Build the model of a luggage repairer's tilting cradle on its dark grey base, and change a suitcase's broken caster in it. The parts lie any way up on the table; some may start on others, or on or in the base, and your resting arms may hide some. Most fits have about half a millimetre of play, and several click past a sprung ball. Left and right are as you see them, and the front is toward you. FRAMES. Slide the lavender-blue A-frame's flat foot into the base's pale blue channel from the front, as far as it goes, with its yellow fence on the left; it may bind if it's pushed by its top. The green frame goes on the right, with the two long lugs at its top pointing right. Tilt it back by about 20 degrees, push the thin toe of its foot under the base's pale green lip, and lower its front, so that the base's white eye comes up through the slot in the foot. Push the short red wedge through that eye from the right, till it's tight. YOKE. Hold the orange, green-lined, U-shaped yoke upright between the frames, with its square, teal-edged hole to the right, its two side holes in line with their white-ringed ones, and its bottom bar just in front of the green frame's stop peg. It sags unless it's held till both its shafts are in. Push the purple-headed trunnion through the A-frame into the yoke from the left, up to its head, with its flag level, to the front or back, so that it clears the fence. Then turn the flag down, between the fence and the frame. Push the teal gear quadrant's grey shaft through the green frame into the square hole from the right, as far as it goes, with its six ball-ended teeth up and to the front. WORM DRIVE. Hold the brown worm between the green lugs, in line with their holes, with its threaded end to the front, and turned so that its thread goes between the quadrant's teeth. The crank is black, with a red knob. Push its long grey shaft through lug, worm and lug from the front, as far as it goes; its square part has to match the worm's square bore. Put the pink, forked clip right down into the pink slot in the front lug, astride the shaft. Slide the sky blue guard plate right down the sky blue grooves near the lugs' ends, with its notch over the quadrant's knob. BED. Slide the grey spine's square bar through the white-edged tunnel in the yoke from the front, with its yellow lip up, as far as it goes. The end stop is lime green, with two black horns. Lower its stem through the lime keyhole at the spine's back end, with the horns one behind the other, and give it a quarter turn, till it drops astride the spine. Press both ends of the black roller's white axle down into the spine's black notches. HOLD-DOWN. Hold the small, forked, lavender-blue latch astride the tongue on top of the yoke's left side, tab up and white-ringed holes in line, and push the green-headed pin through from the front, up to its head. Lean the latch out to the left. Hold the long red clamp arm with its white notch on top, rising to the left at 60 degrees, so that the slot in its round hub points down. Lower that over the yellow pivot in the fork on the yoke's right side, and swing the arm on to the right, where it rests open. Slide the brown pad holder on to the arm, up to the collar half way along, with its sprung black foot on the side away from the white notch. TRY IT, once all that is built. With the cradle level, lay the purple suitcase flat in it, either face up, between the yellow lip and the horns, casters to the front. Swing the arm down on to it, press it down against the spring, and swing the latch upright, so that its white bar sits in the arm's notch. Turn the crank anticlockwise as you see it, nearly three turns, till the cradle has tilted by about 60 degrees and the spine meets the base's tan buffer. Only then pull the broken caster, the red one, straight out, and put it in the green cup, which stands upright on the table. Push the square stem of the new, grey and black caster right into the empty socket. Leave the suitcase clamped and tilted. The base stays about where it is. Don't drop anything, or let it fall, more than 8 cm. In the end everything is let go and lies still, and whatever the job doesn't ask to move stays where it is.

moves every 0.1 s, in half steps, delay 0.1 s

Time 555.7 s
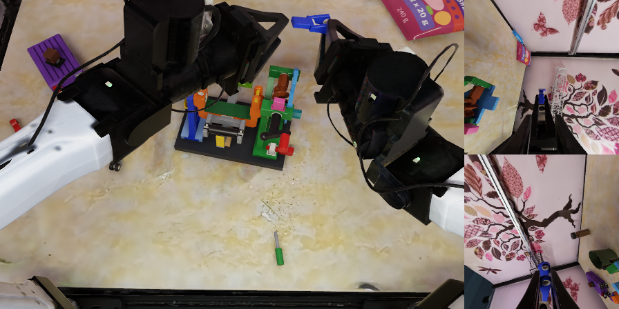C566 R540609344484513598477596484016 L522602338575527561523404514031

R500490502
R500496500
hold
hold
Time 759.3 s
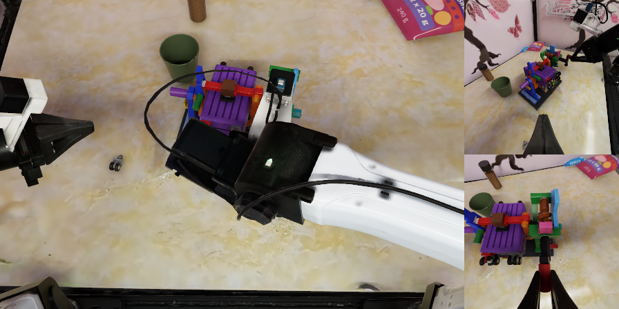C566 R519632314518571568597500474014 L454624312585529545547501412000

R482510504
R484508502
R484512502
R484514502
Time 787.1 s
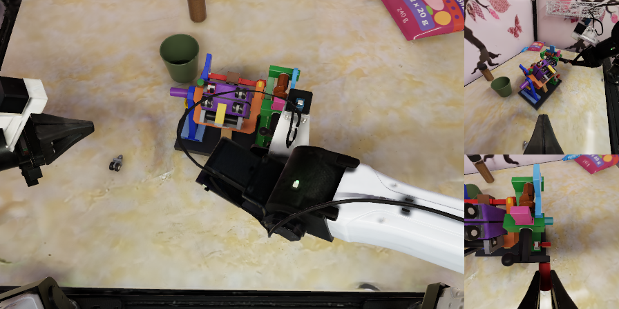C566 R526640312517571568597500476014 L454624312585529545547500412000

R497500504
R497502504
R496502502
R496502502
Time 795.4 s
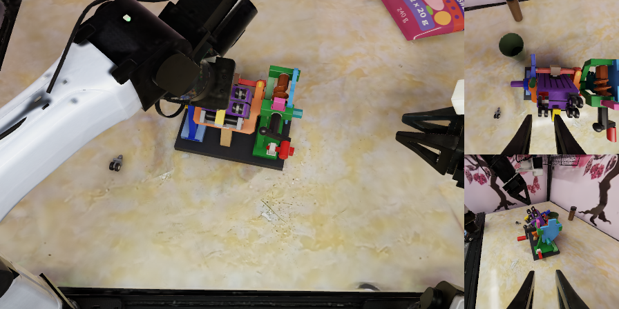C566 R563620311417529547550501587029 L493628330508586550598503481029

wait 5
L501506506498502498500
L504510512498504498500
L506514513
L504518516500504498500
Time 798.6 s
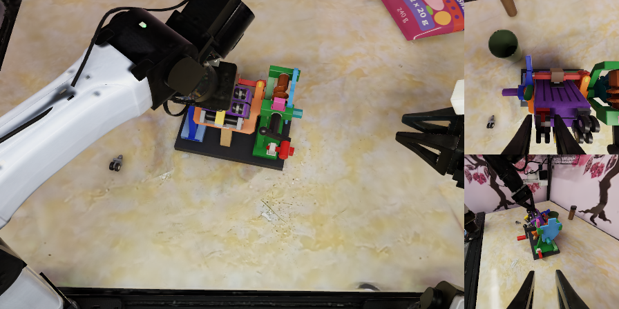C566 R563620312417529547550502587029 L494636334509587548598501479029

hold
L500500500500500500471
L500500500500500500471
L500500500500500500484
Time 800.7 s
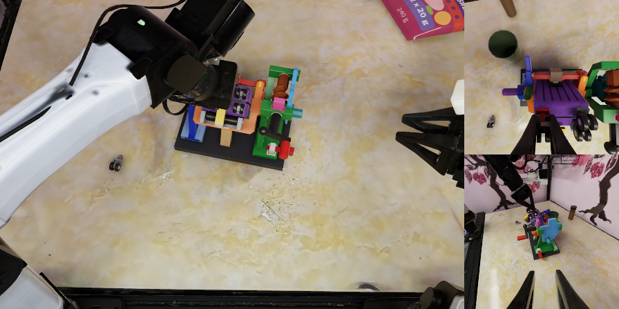C566 R563620312417529547550502587029 L495635334510587548598501478016

L501470496507500495490
L502472498507500495490
L502472498507500495490
L500474498505500495490
L500478500505500495490
L502480502505500495490
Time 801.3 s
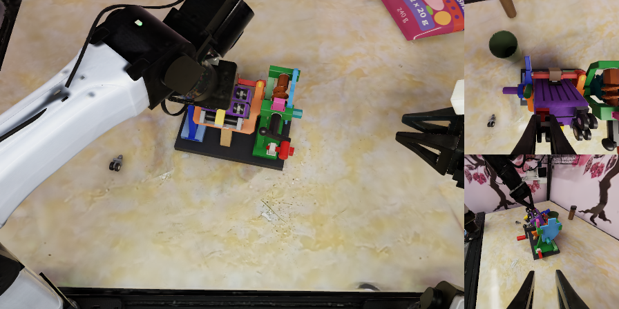C566 R563620312417529547550502587029 L494634334510587548598501478016

L500480502506500497490
L500480500506498499490
L498482500504496503490
L500480498504494503490
L500480500505494505490
L502488500504496503490
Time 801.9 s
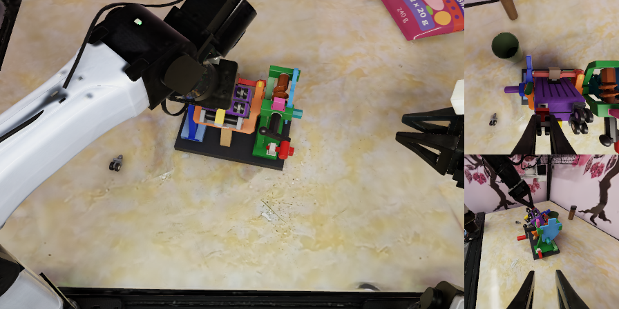C566 R563620312417529547550502587029 L495630333511585551598501478016

L496528501495496509490
L496564499486496514490
L498572500482496514490
L498572498482498514490
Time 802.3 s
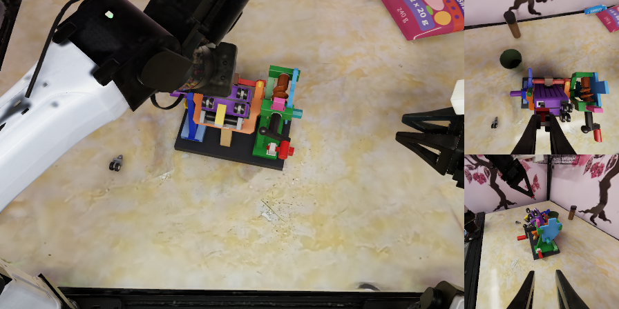C566 R563620312417529547550502587029 L496621333514580558598498479016

L498572500482498514490
L498574500482498514490
L498574500482498514490
L498574500482498514490
L498574500482498514490
L498572498482498514490
L498568498484498514490
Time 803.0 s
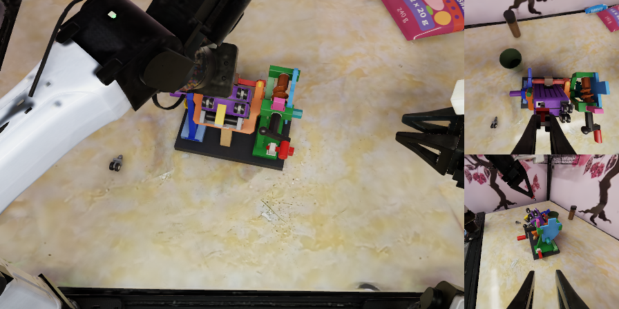C566 R563620312417529547550502587029 L496622334513581557598499479016

L496550497487498512490
L496522497493500505490
hold
hold
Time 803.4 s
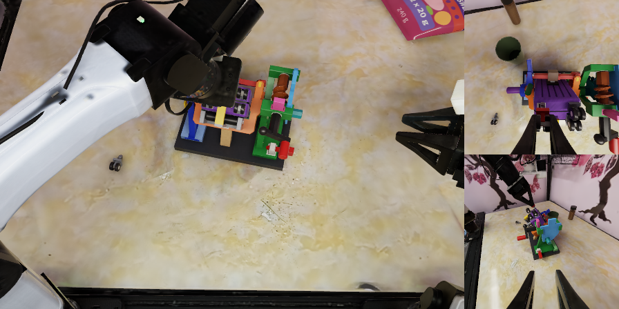C566 R563620312417529547550501587029 L495630333508585552598503480016

L502496498
L502496498
L502496498
L502496498
L502496498
L502496498
L502496500
L502496500
L500496500
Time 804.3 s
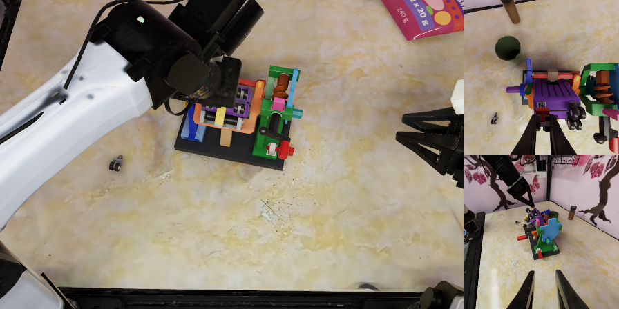C566 R563620312417529547550501587029 L495630333508585551598503480016

L500496500
L500496500
L500496500
L500496500
L498494496
L497490494500498502490
L495484489
L490478485498500502490
L493462491500502502490
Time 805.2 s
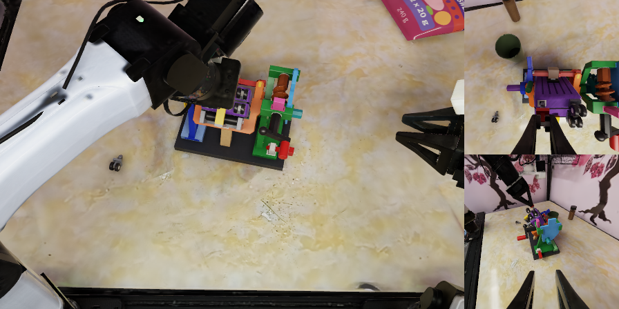C566 R563620312417529547550501587029 L495630332507586550598504480016

L494446499500504500490
L494452531502508498490
L492472560498512500490
L487502584495514505490
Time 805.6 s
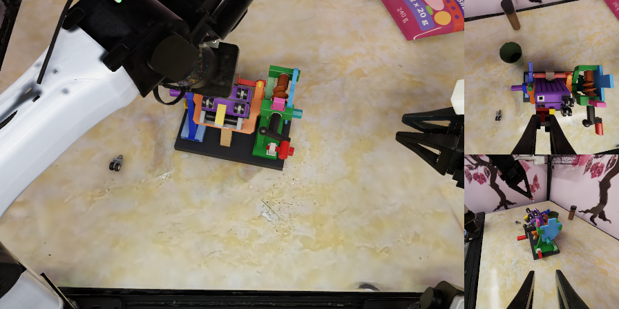C566 R563620312417529547550501587029 L495620333511584552597501478016

L492522566493512507490
L492526560493514507490
L488516562495514505490
L480506583498512500490
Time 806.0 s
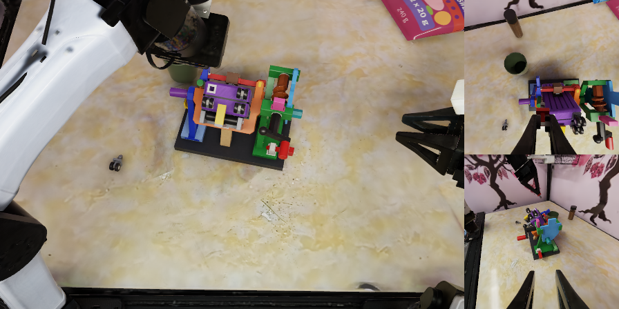C566 R563620312417529547550501587029 L492620344512585551597501474016

L470512593500510502490
L467518587500512502490
L469520585500514502490
L482518561500512502490
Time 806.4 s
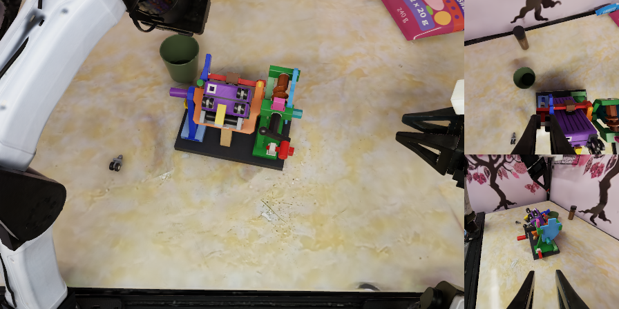C566 R563620312417529547550501587029 L486619357514584552596501472016

L478526561500512502490
L474536562500510502490
L466540577502510500490
L472536566502506500490
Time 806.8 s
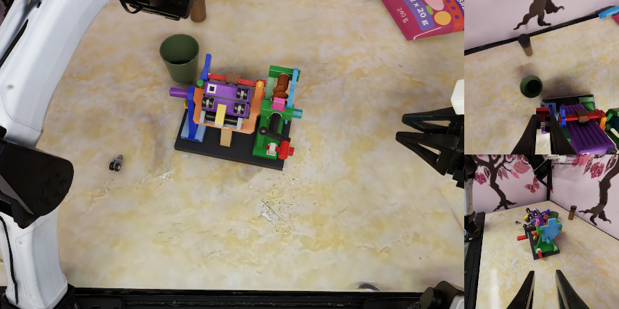C566 R563620312417529547550501587029 L481621366516584552595502469016

L483552559
L496566551500506500490
L497584553496504501490
L496594545494502501490
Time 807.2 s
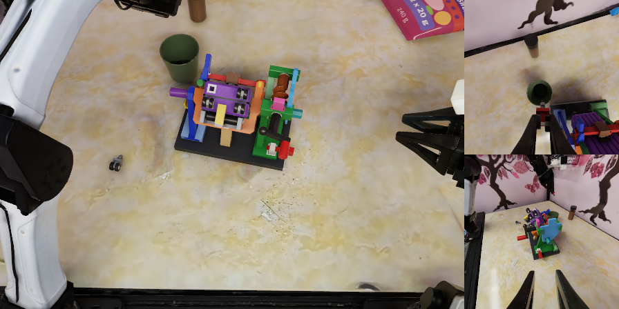C566 R563620312417529547550501587029 L477628372515584551595502468016

L494604535492500503490
L497600523490500503490
L502580518494502503490
L502564518496502501490
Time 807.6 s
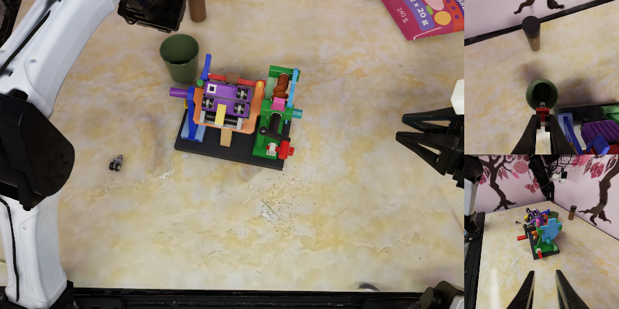C566 R563620312417529547550501587029 L476640374514587547595502469016

L502560514
L502554512496502501490
L500546512
L501536510498502500490
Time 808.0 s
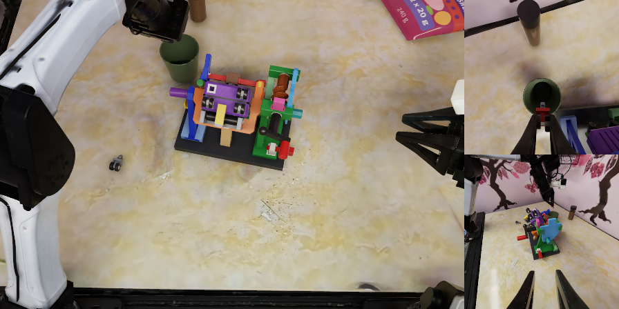C566 R563620312417529547550501587029 L476646374513589545595502469016

L499538508496502501490
L499542504494502501490
L498540502494502501490
L498544502494502501490
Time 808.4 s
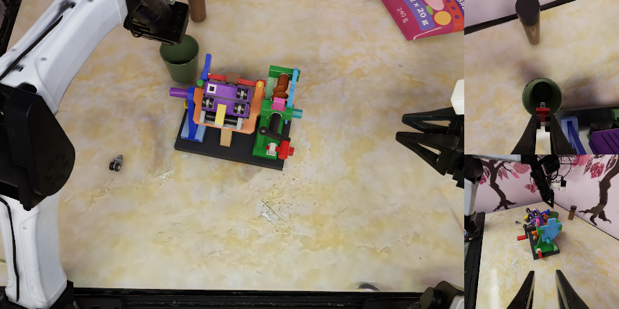C566 R563620312417529547550501587029 L475648374513589544595502469016

L499536504
L499528506
L499522508
L499524508
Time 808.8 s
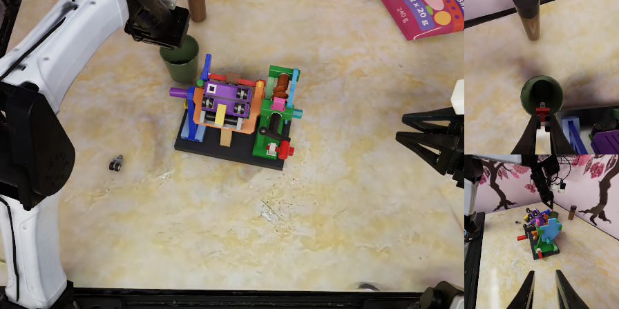C566 R563620312417529547550501587029 L475650373512590543595502469016

L499522508
L499524506
L499522506
L497522504
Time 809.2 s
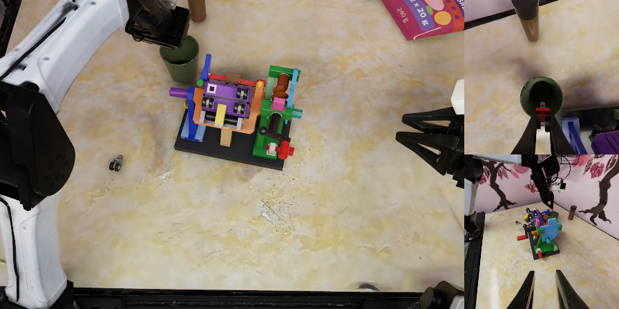C566 R563620312417529547550501587029 L475651374513589543595502468016

L499516504
L498508502
hold
hold
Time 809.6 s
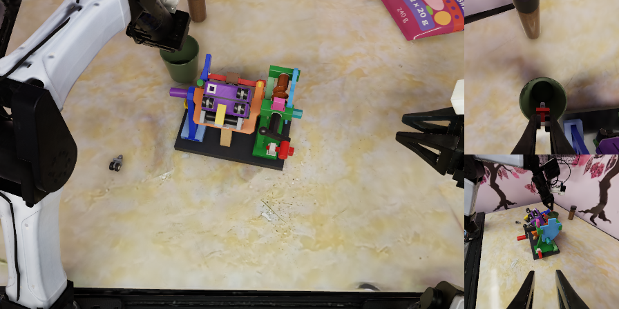C566 R563620312417529547550501587029 L475654374513590542595501468016

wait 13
L507510507
L512522513504500499490
L512524513
L511534511
L509542505
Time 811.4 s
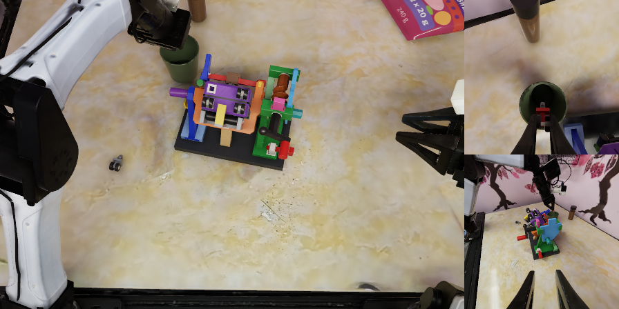C566 R563620312417529547550501587029 L476654376514589544595501468016

L508548501
L508548497
L508542497496500502490
L506538497
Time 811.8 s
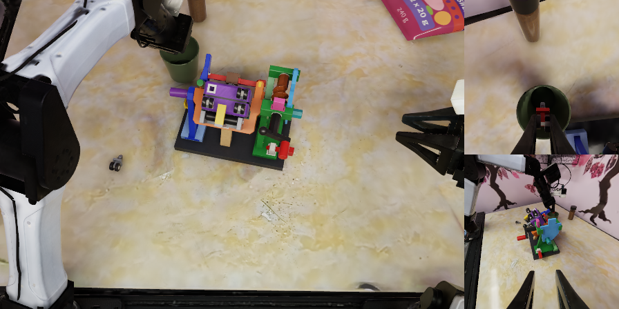C566 R563620312417529547550501587029 L476658377514589544595502468016

L506538497496500502490
L505538493494500503490
L505534493494500503490
L505530491
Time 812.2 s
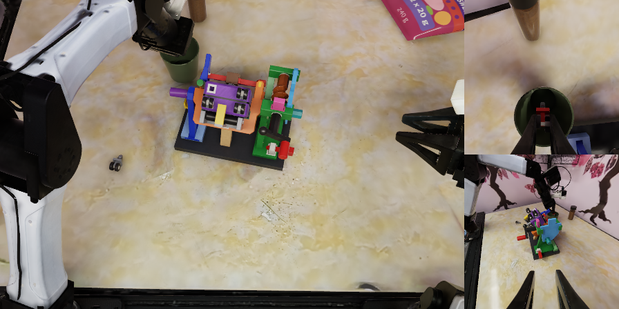C566 R563620312417529547550501587029 L476660377513589543595502468016

L505524491
L505522491
L503522492
L505522491
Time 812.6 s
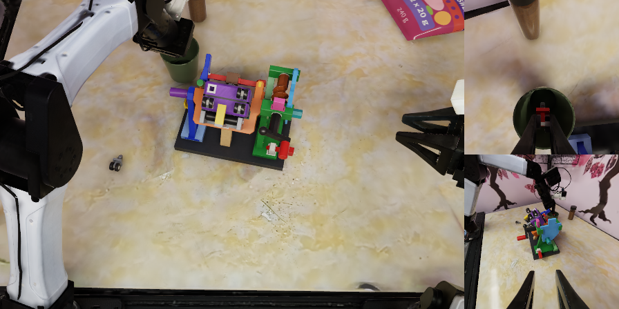C566 R563620312417529547550501587029 L476661377513589543595502468016

L503518494
L502512498
L504506498
L504502498
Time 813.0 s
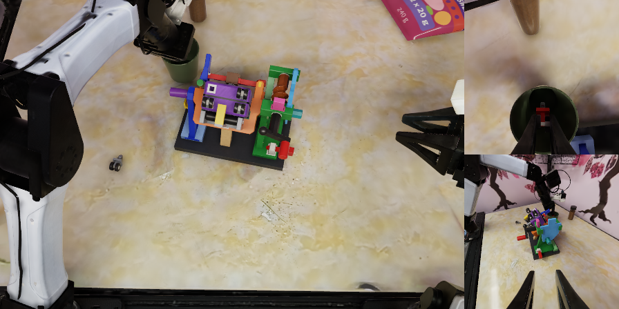C566 R563620312417529547550501587029 L476663376513590542595502467016

hold
hold
hold
hold
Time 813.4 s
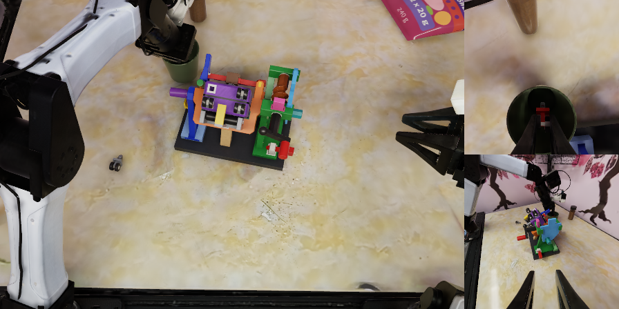C566 R563620312417529547550501587029 L477664376513590541594501467016

L498500500500498500514
L498500500500498500510
L498500500500500500508
hold
hold
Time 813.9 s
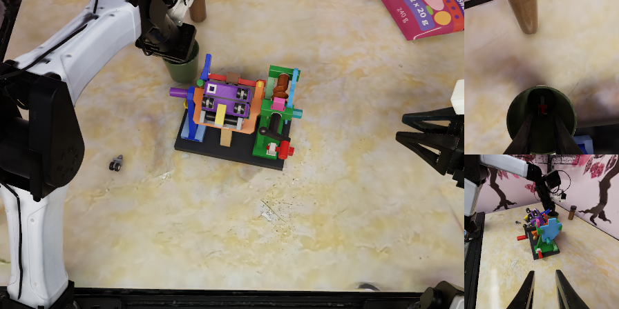C566 R563620312417529547550501587029 L477664376513590541595501468026

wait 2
L495480491498500502500
L491462481494500503500
L491440481498500502500
L495414491504500499500
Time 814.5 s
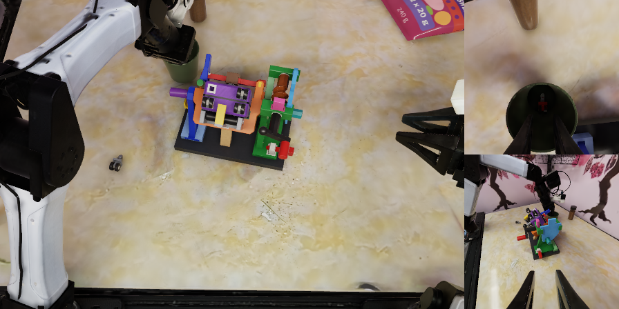C566 R563620312417529547550501587029 L476664375512591539595501468026

L498422496508500497500
L499432496508500497500
L499448494506500499500
L499452494
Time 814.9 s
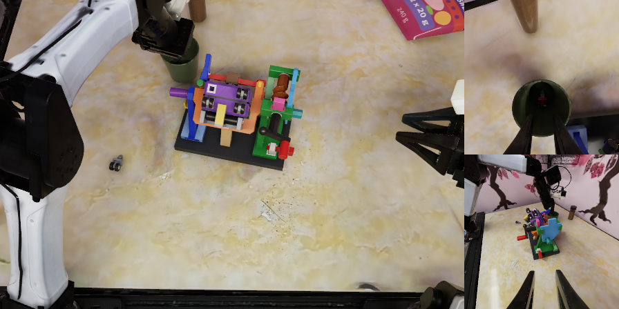C566 R563620312417529547550501587029 L476660374512591539595501468026

L498450498508500497500
L498450500508500497500
L500452502508500497500
L502462502508502497500
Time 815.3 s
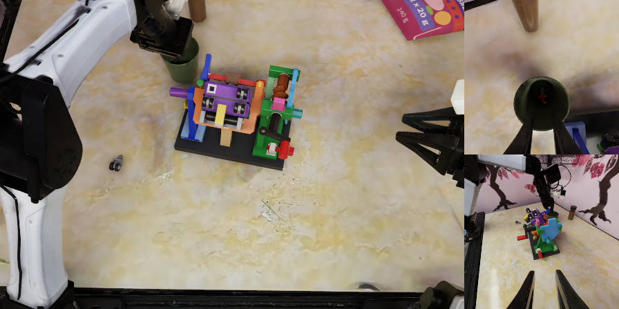C566 R563620312417529547550501587029 L476657374512591539595501468026

L500482500
hold
L502514498
L502516498
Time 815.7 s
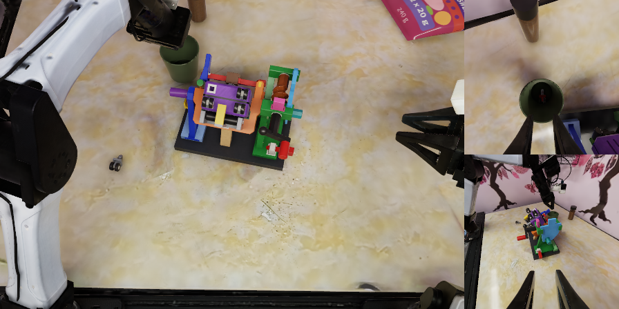C566 R563620312417529547550501587029 L476651374513589543595501468026

L500516498
L500516498
L500516498
L502512500
L502508502
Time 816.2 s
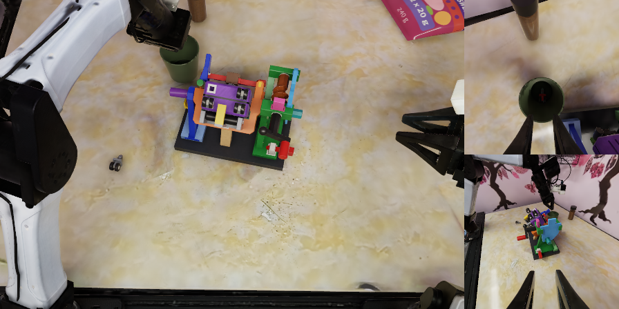C566 R563620312417529547550501587029 L476652374513590542595501468026

L502506502
L500506502
L500506502
L500506502
L500506502
L500506502
L500506500
L500506500
L486514482489498505500
L469522464479496509500
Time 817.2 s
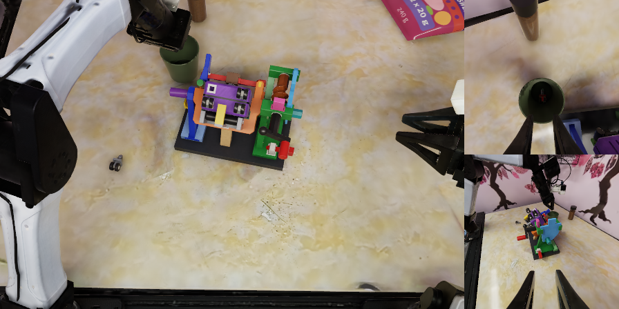C566 R563620312417529547550501587029 L476652374513590542595502467026

L456526439469496512500
L444524423462494515500
L444520427465494513500
L441510419463494513504
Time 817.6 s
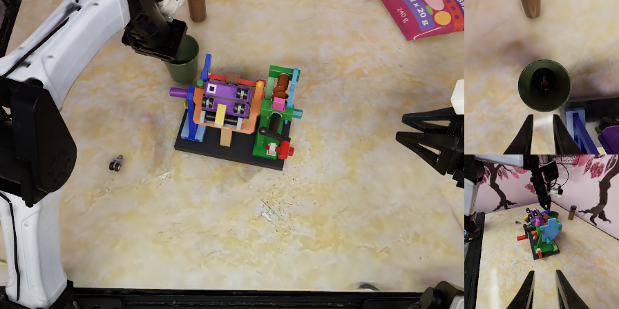C566 R563620312417529547550501587029 L472656367509595531595502468026

L440504411461494513500
L440494409463494513500
L439496405463494513500
L439496403463494513500
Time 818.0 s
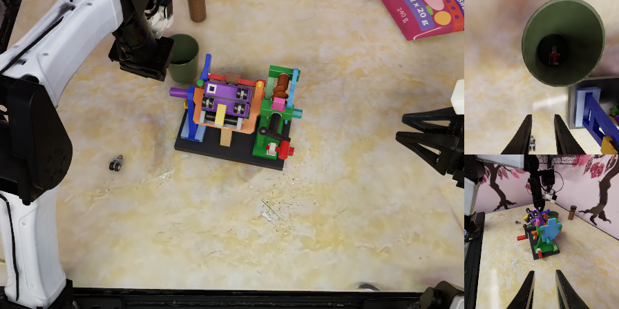C566 R563620312417529547550501587029 L464661357502599513595502470029

L445488414469494510500
L447490416471494510505
L449496414471494510505
L451500416471496510500
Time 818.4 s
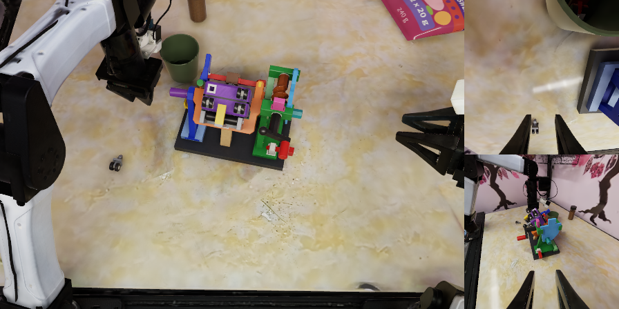C566 R563620312417529547550501587029 L457665345497600496596502472032

L455500417473496510500
L458496425475496509500
L461490430479496509500
L469478450487496506500
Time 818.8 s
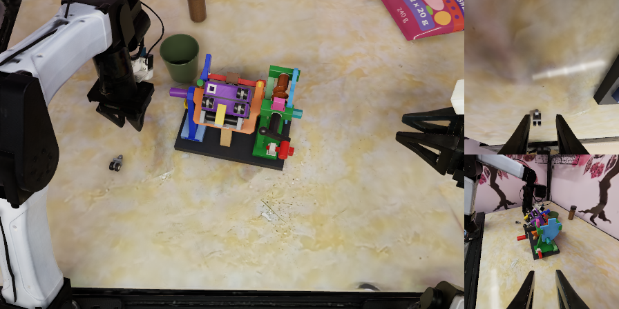C566 R563620312417529547550501587029 L452671334493598481596501474033

L472474455489496505500
L474472457489498505500
L476474455489498505500
L476476457487498506500
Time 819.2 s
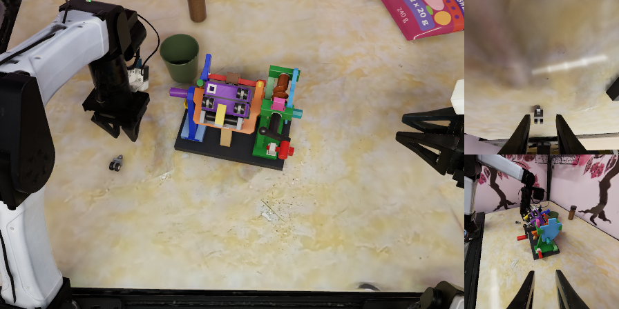C566 R563620312417529547550501587029 L450672329492597476597501474033

L477474461489498505500
L477472463491498505500
L477474461489496505500
L479472462491496505500
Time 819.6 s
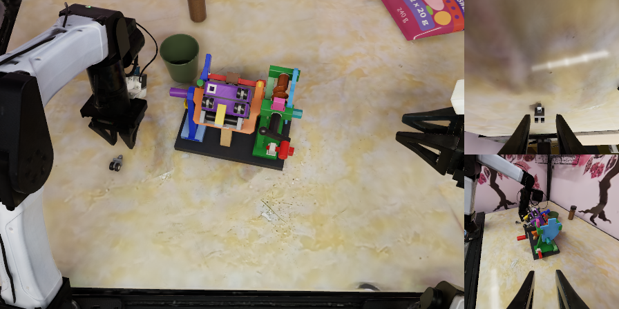C566 R563620312417529547550501587029 L448674326492596472597501475033

L480470466493498505500
L482468470493498505500
L485468476495498505500
L485466480497498504500
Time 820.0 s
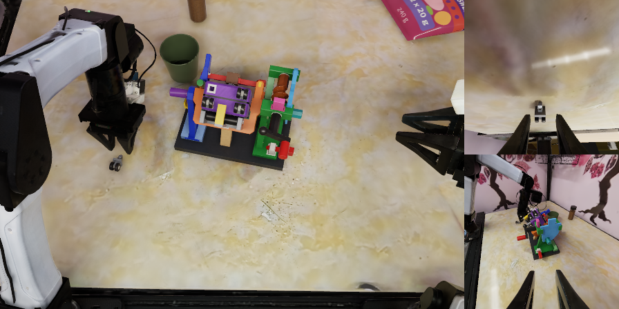C566 R563620312417529547550501587029 L448674324491595470597501475033

L485466480497498504500
L485466480497498504500
L485466480497498504500
L488470481
L492482483494498503500
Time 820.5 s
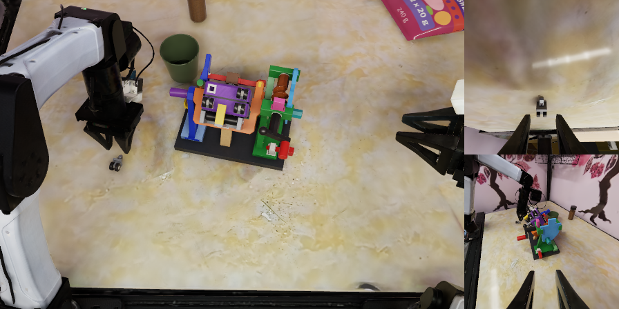C566 R563620312417529547550501587029 L447672323490595470597502475033

L495494489
L497500494
hold
hold
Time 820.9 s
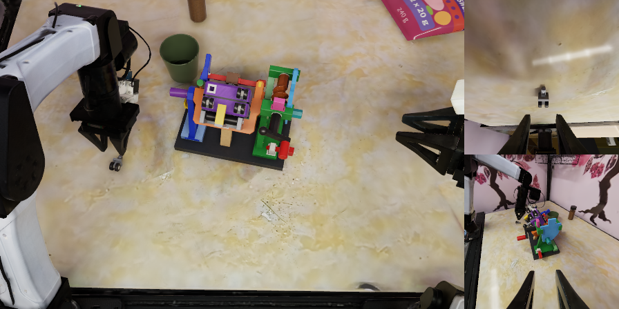C566 R563620312417529547550501587029 L445669321490594468597502475033

L502504504
L502504504
L502504504
L502504504
L502504504
L502504504
L502504504
L502504504
L502504504
L502504504
L502504504
L502502502
hold
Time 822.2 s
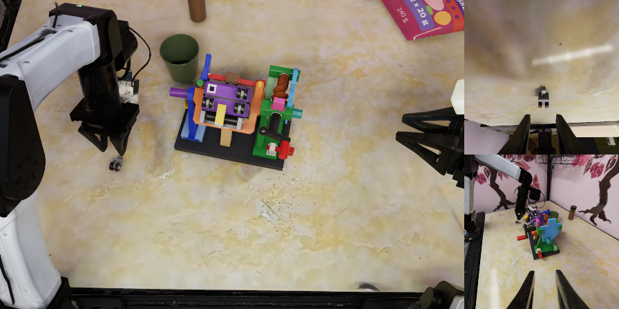C566 R563620312417529547550501587029 L445670321489594467597502475033

hold
L504514501502500500500
L506526501504500499500
L504526499
L501530492
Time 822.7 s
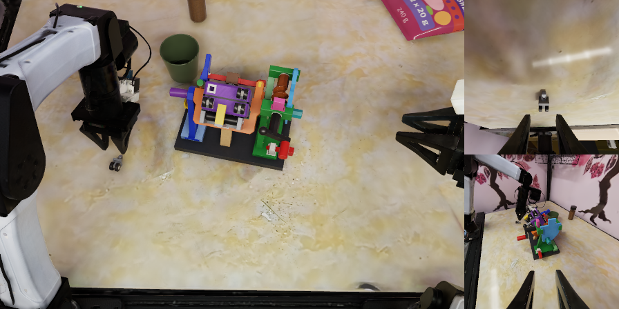C566 R563620312417529547550501587029 L446671323490595470597503476033

L500528488
L498528486
L498526482
L498522484
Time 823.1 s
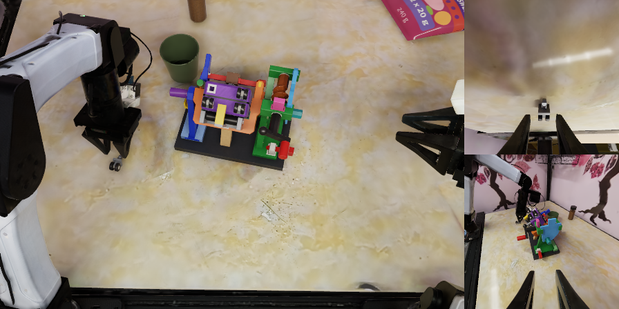C566 R563620312417529547550501587029 L445675322490595470597503476033

L498520482496500501500
L498518482
L500512484
L500510486
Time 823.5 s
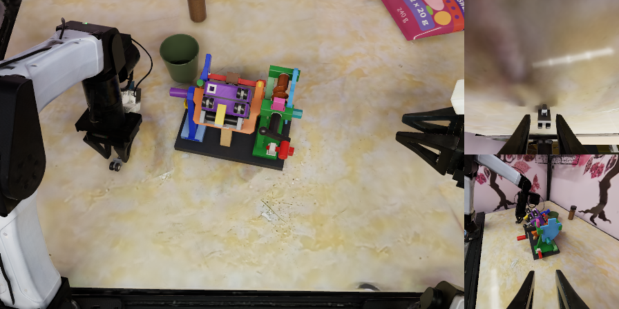C566 R563620312417529547550501587029 L445677321490595469597503476033

L501504490
L501504490
L500502488
L500502488
